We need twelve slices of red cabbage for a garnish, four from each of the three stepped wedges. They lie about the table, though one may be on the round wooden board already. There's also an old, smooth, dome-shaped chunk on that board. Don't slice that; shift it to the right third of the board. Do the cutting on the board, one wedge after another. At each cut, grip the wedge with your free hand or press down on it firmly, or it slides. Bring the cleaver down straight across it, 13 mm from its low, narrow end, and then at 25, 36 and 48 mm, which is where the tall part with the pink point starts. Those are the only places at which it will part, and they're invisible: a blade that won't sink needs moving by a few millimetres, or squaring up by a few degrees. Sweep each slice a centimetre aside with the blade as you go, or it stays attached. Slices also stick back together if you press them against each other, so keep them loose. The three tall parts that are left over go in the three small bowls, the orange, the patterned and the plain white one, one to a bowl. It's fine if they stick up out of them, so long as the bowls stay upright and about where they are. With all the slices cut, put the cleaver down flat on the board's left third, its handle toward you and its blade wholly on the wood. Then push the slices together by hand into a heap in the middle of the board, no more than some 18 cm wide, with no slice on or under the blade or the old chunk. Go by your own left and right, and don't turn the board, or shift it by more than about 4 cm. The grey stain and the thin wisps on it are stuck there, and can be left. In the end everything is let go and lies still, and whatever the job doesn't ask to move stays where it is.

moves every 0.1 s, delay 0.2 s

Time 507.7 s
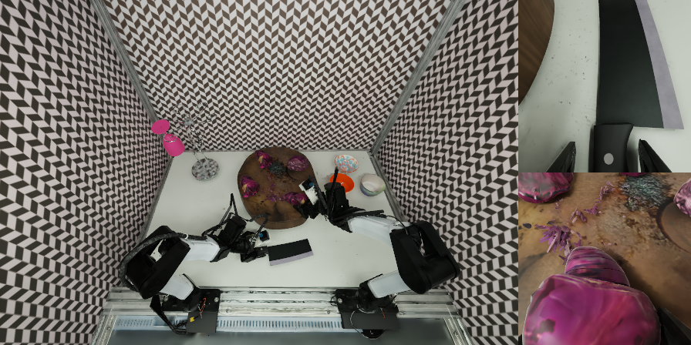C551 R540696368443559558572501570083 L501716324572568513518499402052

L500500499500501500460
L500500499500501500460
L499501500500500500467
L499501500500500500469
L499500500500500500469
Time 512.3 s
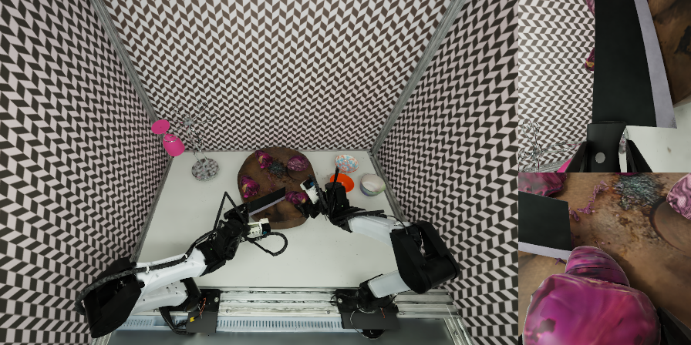C551 R542696369446559560574499567083 L486678351523526594497596474031

R490499493498495502490 L526449509520490494490
R491499493498495502504 L526451507518493492490
R493500494498496501500 L521453504514497488490
R498502496498499500490 L520457503512499485490
R506502503500503499490 L516461503511499483490
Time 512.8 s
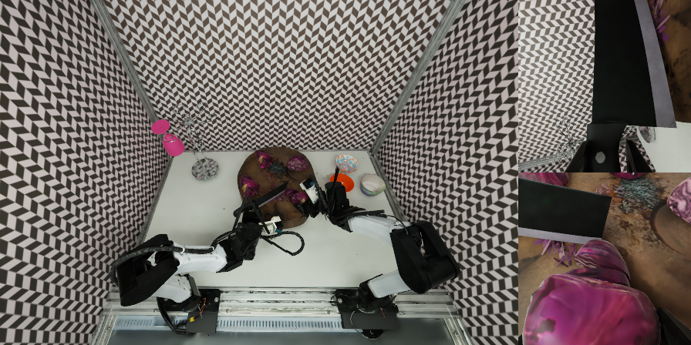C551 R540695368443558558571501570083 L494676353510515598482597487031

R510501506501505498504 L515465504510498483490
R509501506501505498500 L515467504509498483490
R508501506501504498490 L515466503509498483490
R507501505501503498490 L515467503509498482490
R505501504501503498504 L515467503508499482490
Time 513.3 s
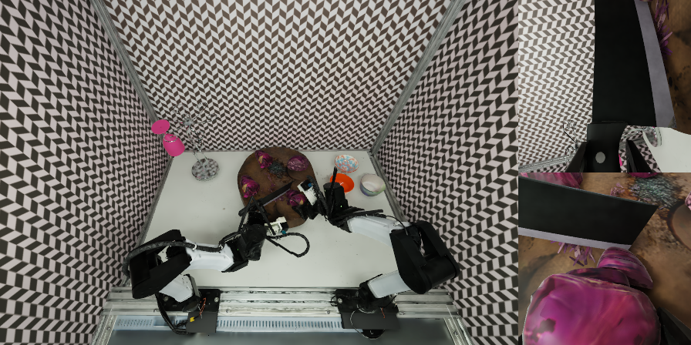C551 R538696367440558555569503572083 L498676353510512599480597490031

R504500503 L513467502508499482490
R501500501501501500490 L511466502508499483490
L510466502508499483490
R499499499500499501504 L509465503507499483490
L508465503507500482490
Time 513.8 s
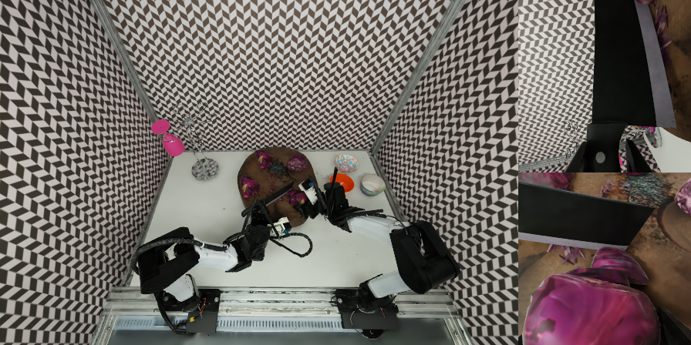C551 R540696368444559557572501570083 L500676353510511599480598491031

R499499499500499501490 L508465502507500482490
L507466502507499483490
R499499499500499501504 L506468502507499483490
L503474501506499485490
R499499499500499500490 L499483501504499490490
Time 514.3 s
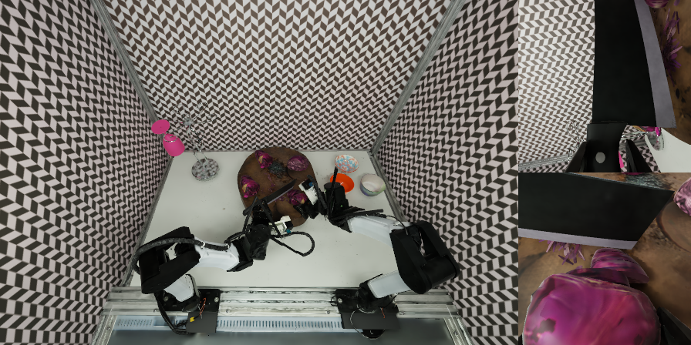C551 R540696368444559557572501570083 L502673354511508599484598493031

L497491501502499494490
R499500500500500500504 L497495501
L497498501
R500500500500500500490 L498500500
L498501500
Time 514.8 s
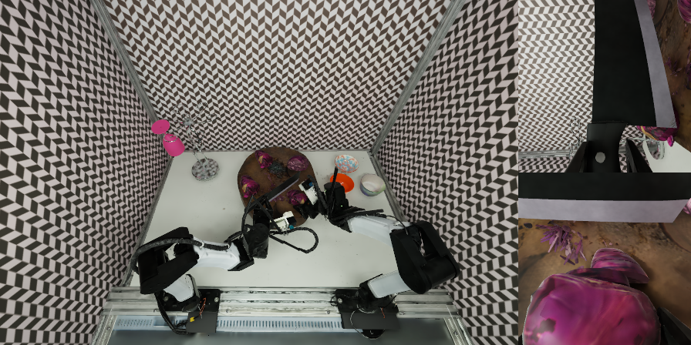C551 R540696368443559557571501570083 L503668354511503599496600498031

R500500500500500500504 L499502500
L499502500
R500500500500500500490 L499503500
L499503500
R500500500500500500504 L499503500
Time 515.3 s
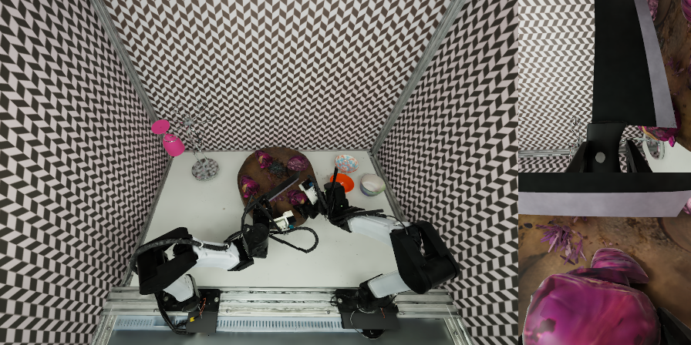C551 R540696368443559557571501570083 L503667354511503599496600498031

L499502500
R500500500500500500490 L499502500
L499502500
R500500500500500500504 L499502500
L499502500
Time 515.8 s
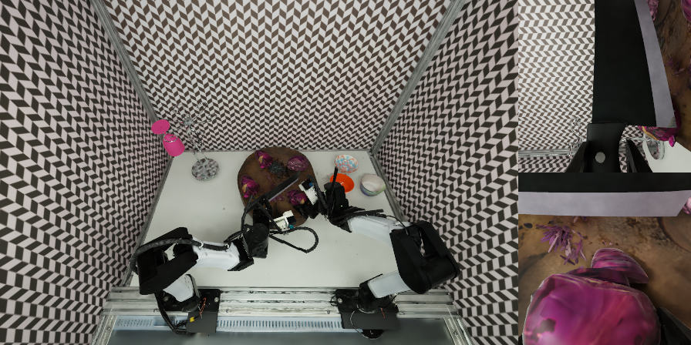C551 R540696368443559557571501570083 L503667354511503599496600498031

R500500500500500500490 L499502500
R503500499 L496502500499498502490
R507500497500500500504 L492502500499497502490
R510501499 L488506501499495502490
R512502501500500500490 L485510501499494501490
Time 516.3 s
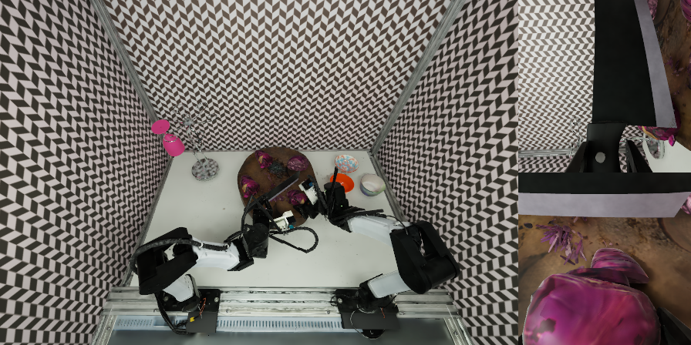C551 R540696368443559557571501570083 L503667354511503599496600498031

R511504502 L487520501499495501490
R510505503499499499504 L491527500500497501490
R506507504 L496529500
R503508505499500499490 L499528500
R500509505 L499521500
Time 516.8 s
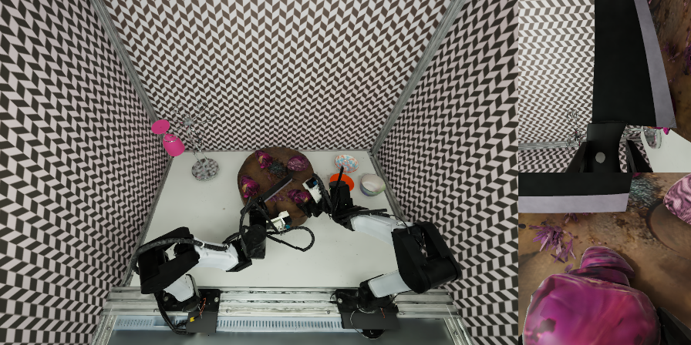C551 R544695369443558558572501570083 L499671354506504600494600497031

R500506505499500499504 L499514501
R500503505 L499512501
R500501504 L499513500
R500502504500500500490 L499513500
R500503503 L499514499
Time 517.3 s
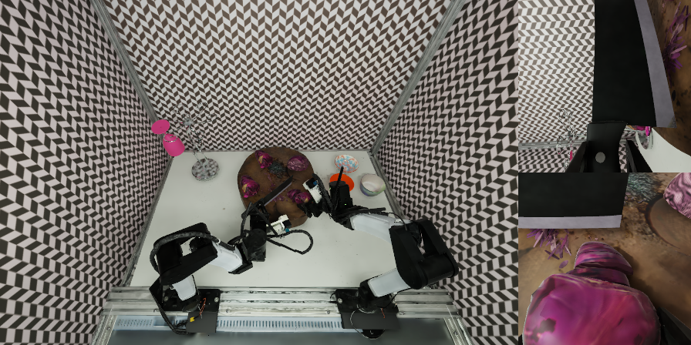C551 R544697370443559557571501570083 L499678354505503600495600497031

R500503503500500500504 L499514499
R501502503 L498515499
R501500502 L498514499
R501500501500500499490 L498511499
R500500500 L499508500
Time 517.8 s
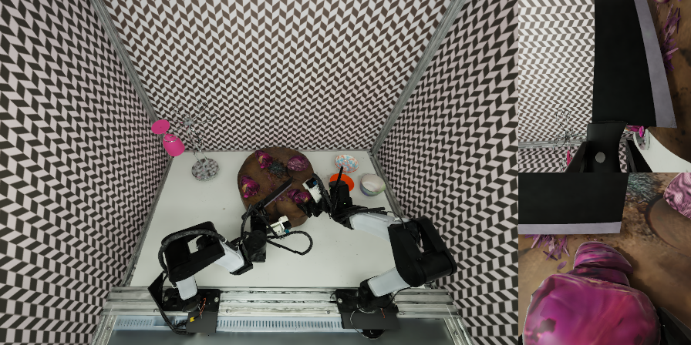C551 R544697371443559557571501570082 L499680354505503600496600497031

R500501500500500500504 L498508500
R500502499 L499508500
R500502499 L499509500
R500502499499500500490 L499508499
L499505499
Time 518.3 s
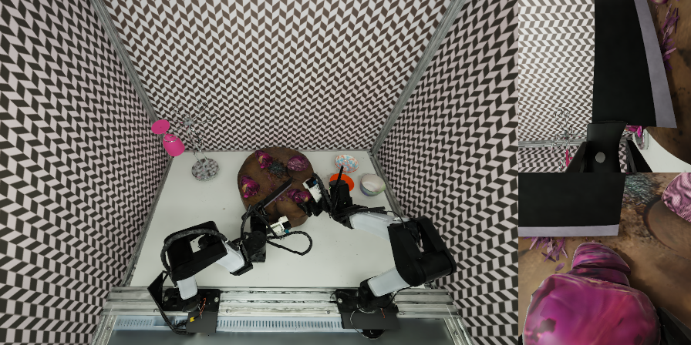C551 R544697371443558558571501570082 L499681354505503600496600498031

R500501499499500500504
hold
hold
R500501499499500500490
hold
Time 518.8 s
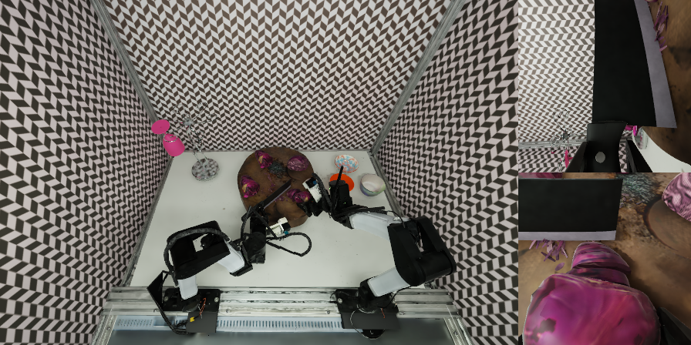C551 R544697371443558558571501570082 L498683354505503600495600497031

R502501501500500500504
R503502503
R503502502
R503501502500500500490
R502501502 L503501498
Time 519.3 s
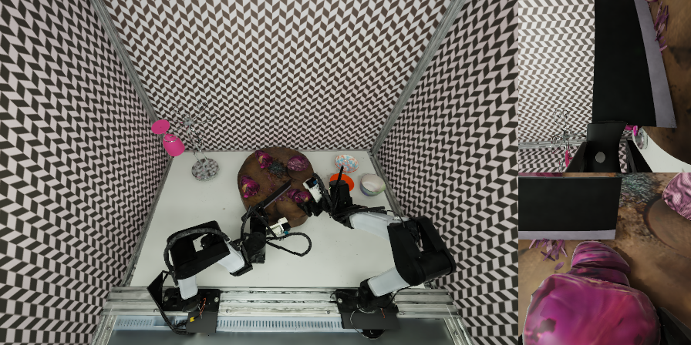C551 R544697371442558557571501570082 L498683354505503600495600497031

R502501502500500499504 L505501495
R502501501 L507501493
R502501501 L509500491
R502501501500501499490 L510499491
R501501500 L510499492
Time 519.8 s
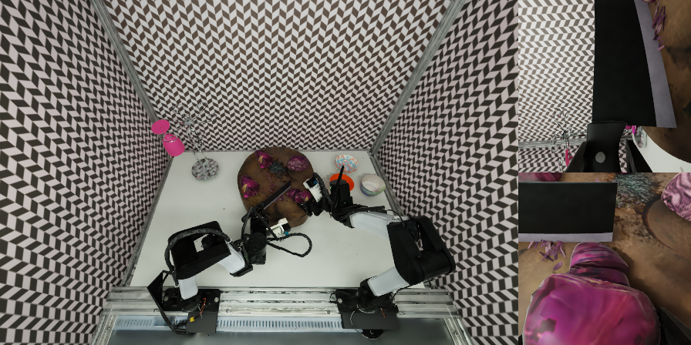C551 R545697372442558557571501571082 L499683353505503600494600497031

R501501500499501500504 L509499495
L511499494
L512499494
L512499494
L512498496
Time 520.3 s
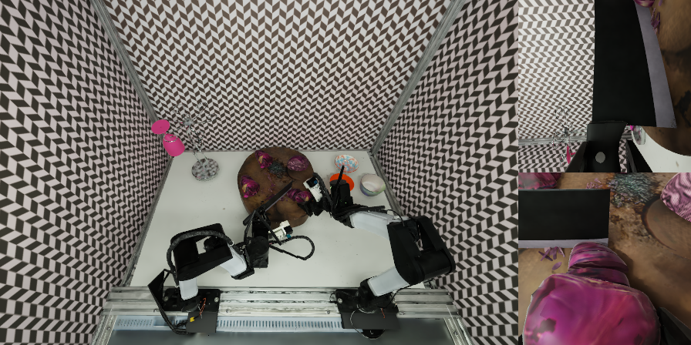C551 R545697372442558557571501570082 L500683350503503600495600497031

R501501500500500499490 L511498497
R500501500500500499504 L511498498
L511498498
L511498498
R500501500500500500490 L511498498
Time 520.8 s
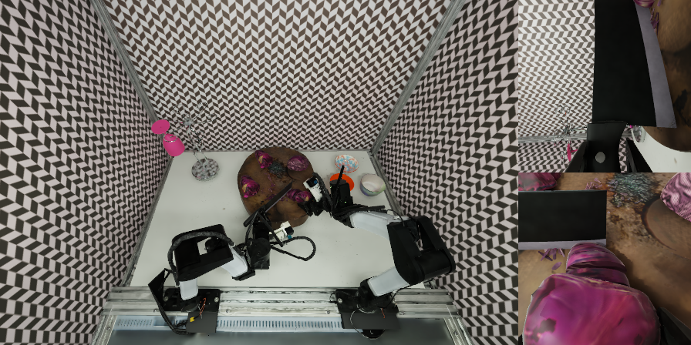C551 R545697372442559557571501570082 L500683349502503600495600497031

L510499499
R500501500500500500504 L509499499
L508499499500503499490
L507499499500503499490
L506500499500503499490
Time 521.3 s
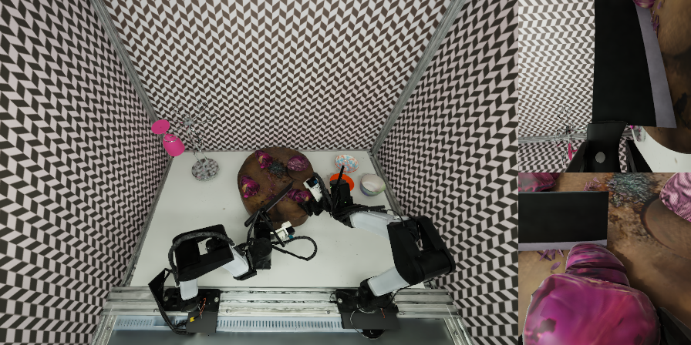C551 R545697372443559557571501570082 L501683349501503600494600497031

L505500499
R500501499500500500490 L504500499
R500501499500500500504 L504500500
L504500500
L503500500
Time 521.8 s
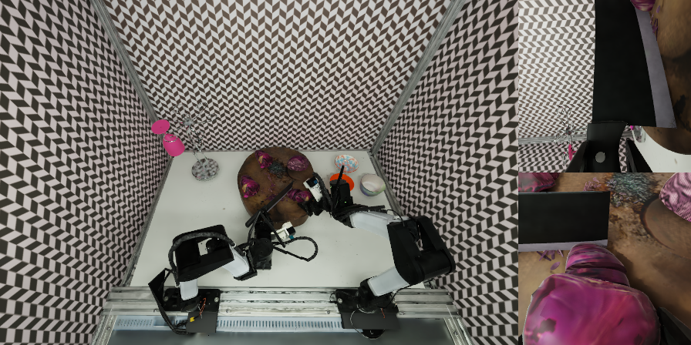C551 R545697372443559557571501570082 L502683349502503600494600497031

L502500500
hold
hold
hold
hold
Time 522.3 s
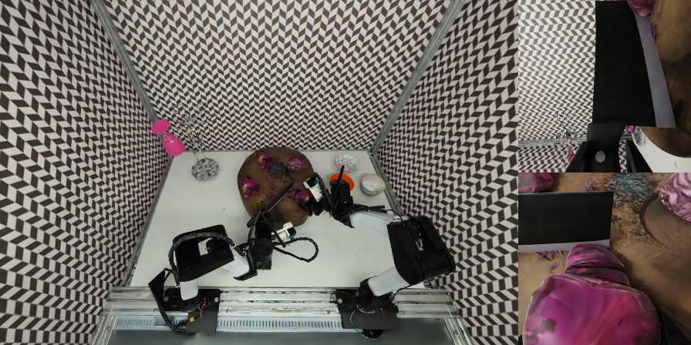C551 R545697372443559558571501570082 L503683349504503600494600497031

hold
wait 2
L494499504
R499501499499500500490 L491500508
R499501499499500500504 L486495512
L482491515
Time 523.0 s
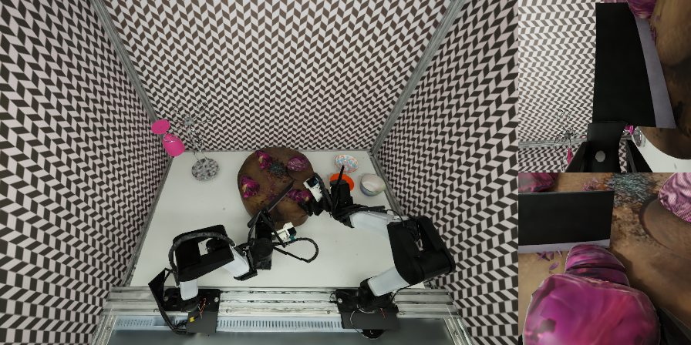C551 R545697372443558558572500570082 L503683349505503600494600497031

R503500498 L481484512
R504500496 L480480509500496500490
R504500494 L480481506499495501490
R504500494 L480489505499493503490
R505500493 L479494506498492504490
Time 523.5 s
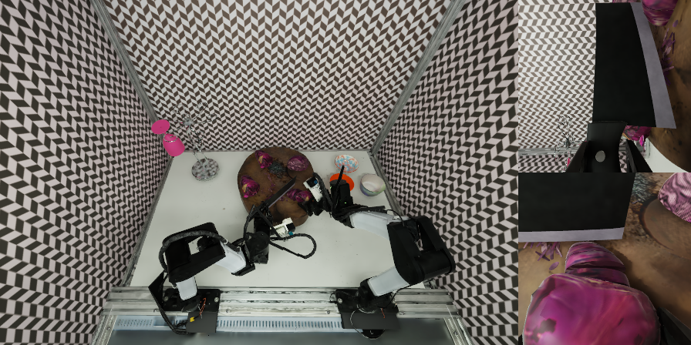C551 R545697372443558558572500570082 L503678353511502599497600498031

R505500492 L478495506499491504490
R506500492 L477491507499490503490
R506500492 L477486507500490502490
R506499492 L477485507501490501490
R505499492 L478485507501490501490
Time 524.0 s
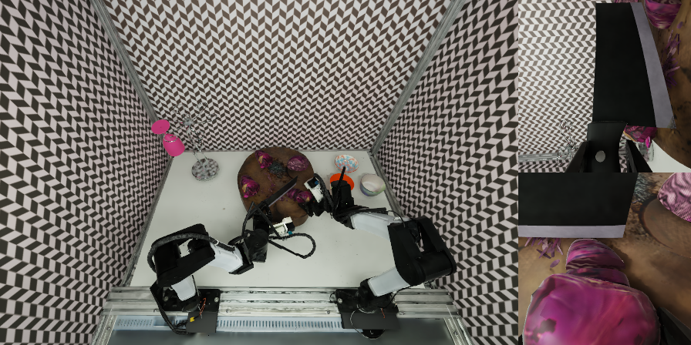C551 R546697371443558558571500570082 L503676353514504599495600496031

R505499492 L479488507501490501490
R504499493 L480489507501490501490
R503499494 L480490507501489501490
R503499494 L480490506501489500490
R503499494 L480490506501489500490
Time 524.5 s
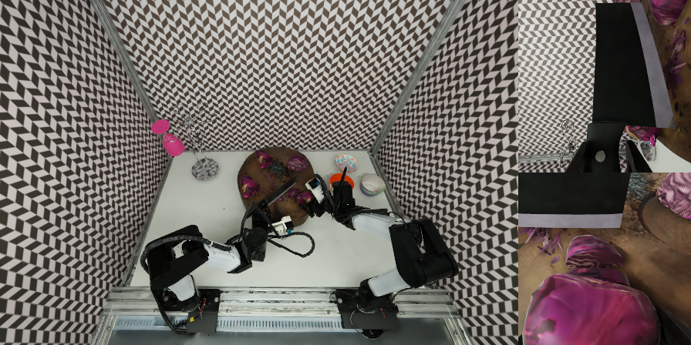C551 R547697371443558558572500570082 L502675353514505599495600496031

R502500495 L479490506501489500490
R501500497 L481490505501490500490
L485494504501492500490
L490498502501494501490
L495501500500497502490
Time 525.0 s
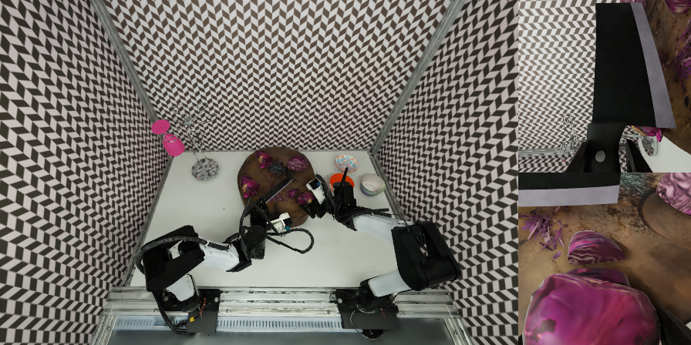C551 R547697369443559558572501570082 L500672354509504600496600496031

L498502500
hold
hold
hold
hold
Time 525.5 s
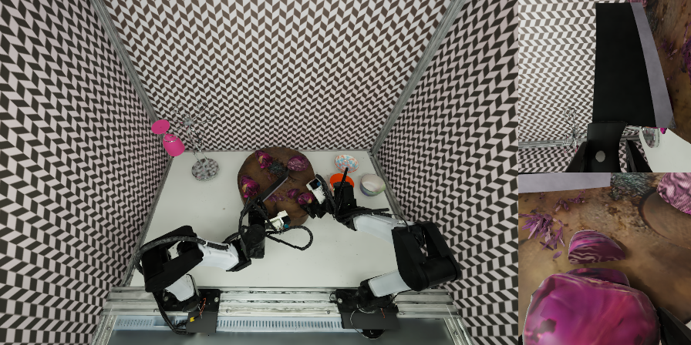C551 R547697369443559557572501570082 L498672355505504600495600497031

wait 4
R501491499
R502483497
R514473494499503500500
R526462494499506500500
R537467498502509500500
R541477502505510500500
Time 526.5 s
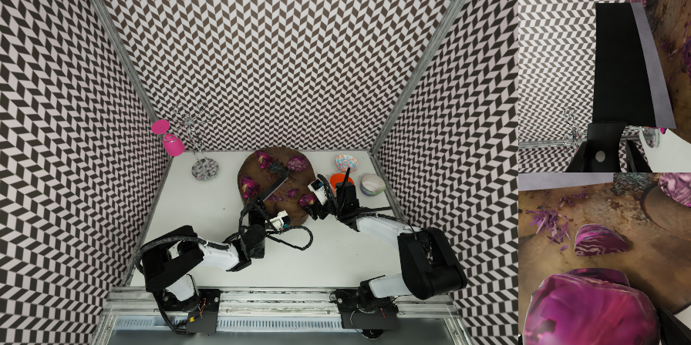C551 R550695366444562556573504568082 L498672355505504600495600497031

R538491503505509500500
R537506503505510500500
R536512504505511501500
R533509508508511501500
R530509515510512500500
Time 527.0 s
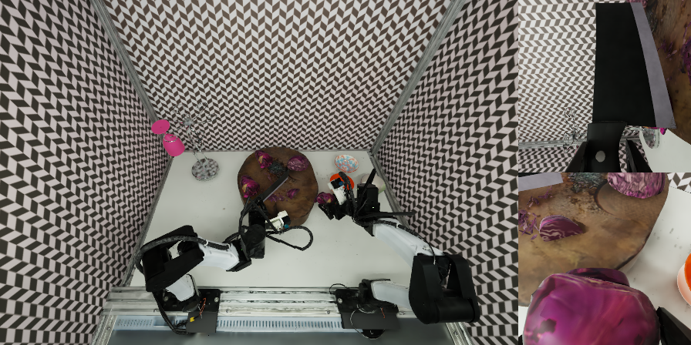C551 R567692364454561564583504556082 L498672355505504600495600497031

R526512519510514500500
R523514520508514500500
R522518520506515499500
R521514522507515498500
R519511522507514498500
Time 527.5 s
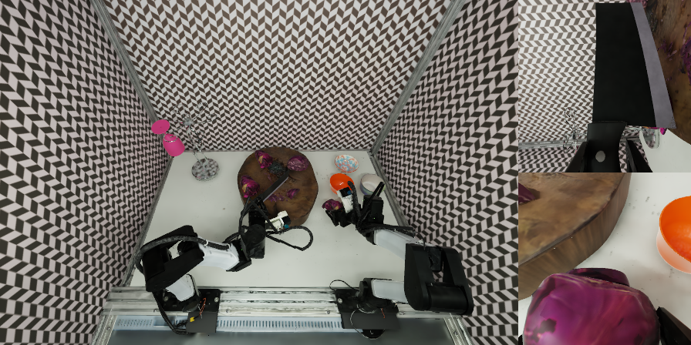C551 R577704363463562570590505543082 L498672355505504600495600497031

R517507521507513498500
R514500520508511498500
R511499518508508498500
R508499515507506498500
R507501514506504498500
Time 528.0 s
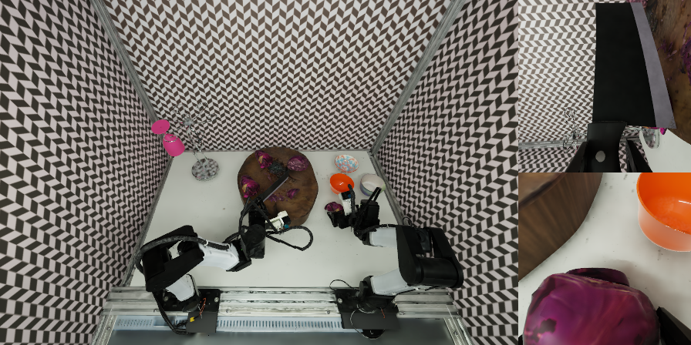C551 R582712365473563573595504532082 L498672355505504600495600497031

R505501512506504499500
R505501512506503499500
R504501511506503499500
R505500512506503499500
R504498511506503499500
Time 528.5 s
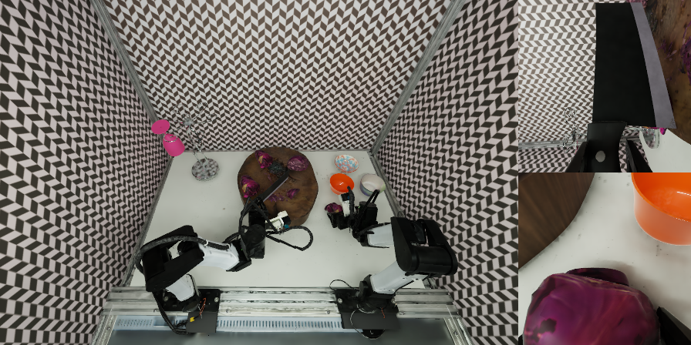C551 R582716366474562574595503530082 L498672355505504600495600497031

R504497510504503499500
R504497508504503499500
R504497508503503499500
R504497508503503499500
R504497508503503499500
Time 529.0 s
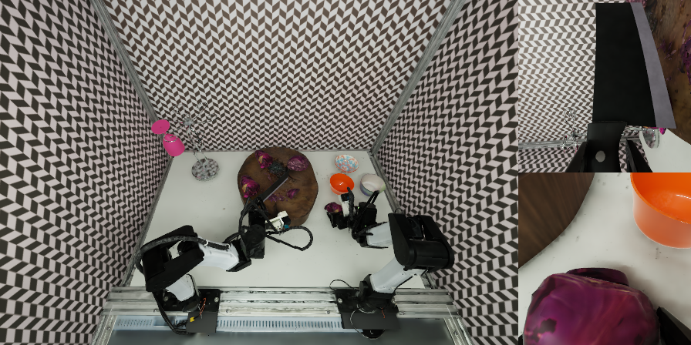C551 R582716367475561575595502530082 L498672355505504600495600497031

R504497507503503499500
R503497506502502499500
R502497505
R501497504
R500497503
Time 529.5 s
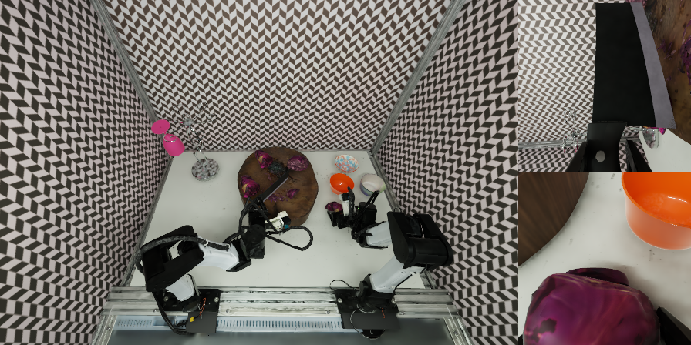C551 R584717368477560577596501528082 L498672355505504600495600497031

R500497503
R500497503
R500497503
R499498501
hold
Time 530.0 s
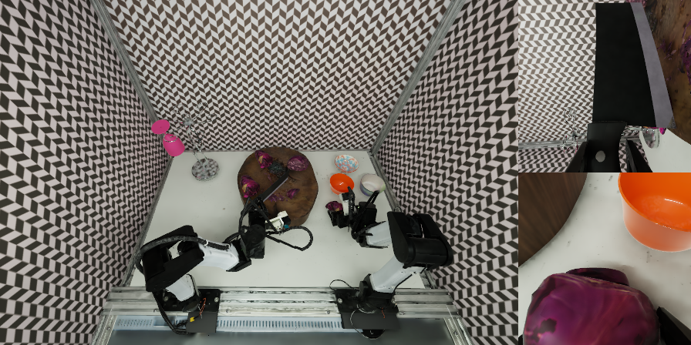C551 R584716368478559577596501527082 L498672355505504600495600497031

hold
hold
R499500499500500500514
R499500499500499500513
R500500499500500500509
R500501499
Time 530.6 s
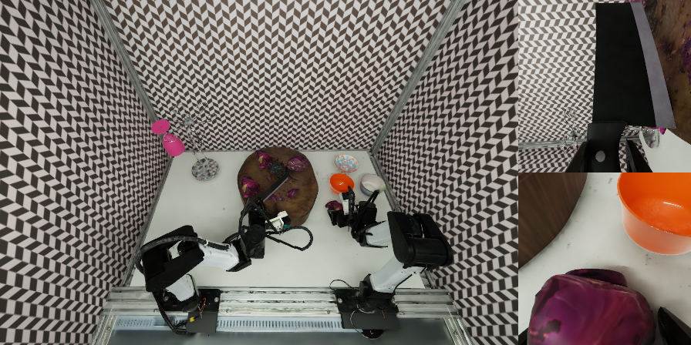C551 R584716369478559578596500527089 L498672355505504600495600497031

R499502498
R500502498
R500502498
R500502498
R501494494
R503486489
R505474482
R505470474
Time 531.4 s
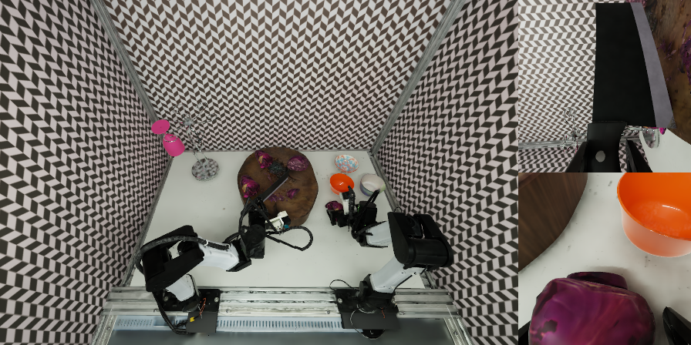C551 R584714369478558579596500527094 L498672355505504600495600497031

R496471469493494500500
R484474468488488500500
R469484477486483500500
R461490488488481501500
R455498492490480501500
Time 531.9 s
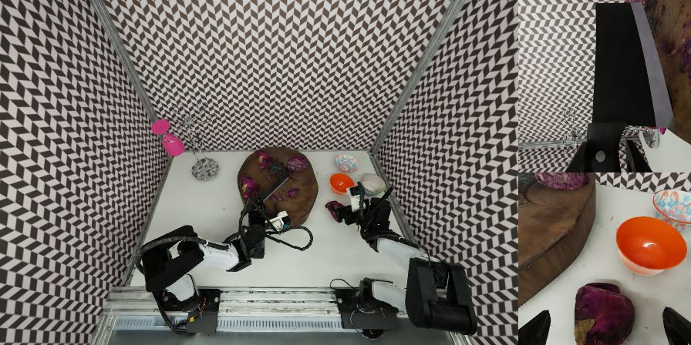C551 R583694364475553581595497531094 L498672355505504600495600497031

R454500495492481501500
R455496500496482501500
R456491506500483502500
R469493505500488502500
R468492508502488502500
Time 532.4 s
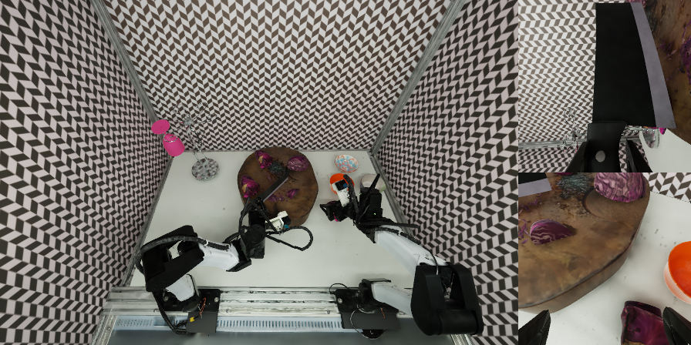C551 R567689364456557570585501553094 L498672355505504600495600497031

R467490511503487502500
R464489513504486502500
R468489513504487501500
R478491509504491501500
R482493508503492501500
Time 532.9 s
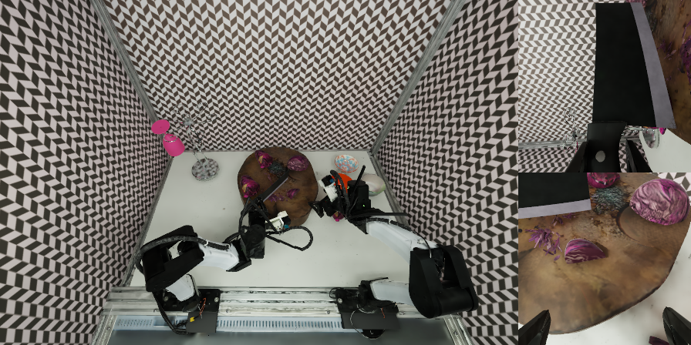C551 R554687367444555562576503565094 L498672355505504600495600497031

R484496506502493501500
R483496507502493501500
R484496506502493500500
R486496506502494500500
R487497506502494500500
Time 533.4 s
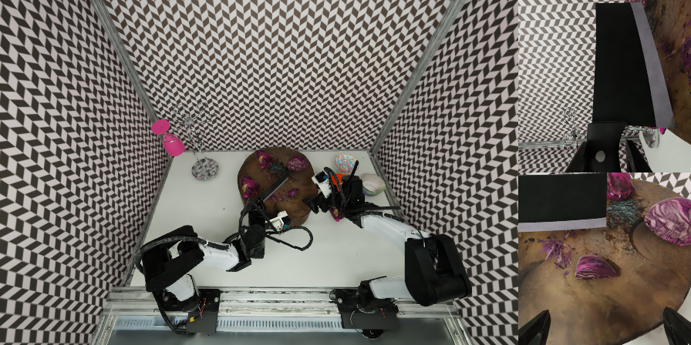C551 R548685370439553559570502571094 L498672355505504600495600497031

R487498505501494500500
R487499504501494500500
R489498503501495500500
R492499502500497500500
R495500501
